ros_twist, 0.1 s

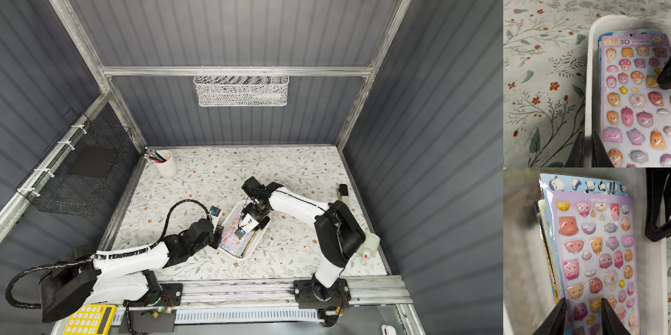R 221 -41 81, -9 37 -92, 63 74 23, 34. L 221 73 67, 63 -43 -65, -50 -86 9, 7. Camera -126 -47 876, 64 -1 -77, -2 -100 0

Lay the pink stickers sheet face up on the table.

right_twist: {linear: {x: 0.003, y: 0.008, z: 0.009}, angular: {x: 0.28, y: -0.30, z: 0.12}}
right_gripper: {position: 0.030}
left_twist: {linear: {x: 0.000, y: 0.000, z: 0.000}, angular: {x: 0.00, y: 0.00, z: 0.00}}
left_gripper: {position: 0.000}
